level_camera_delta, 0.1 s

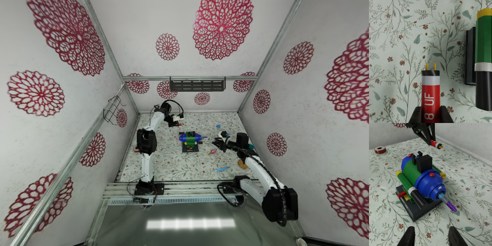R 225 688 409, -78 36 52, 55 0 83, 35. L -62 726 602, 56 81 19, 14 13 -98, 19. Camera 878, 0 76 65, 100 0 0

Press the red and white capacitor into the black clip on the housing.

R500500500500500500501 L533450436504505502481
